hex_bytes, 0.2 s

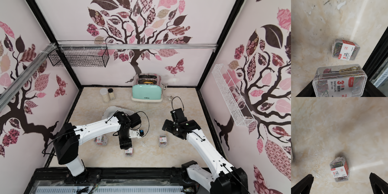R 163 747 353, -12 91 39, 91 26 -33, 93. L -126 784 284, -4 99 -11, 26 -9 -96, 69. Camera 890, 0 77 64, 100 0 0

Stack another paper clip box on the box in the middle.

80080080080080080000682B8828417E77F2913769
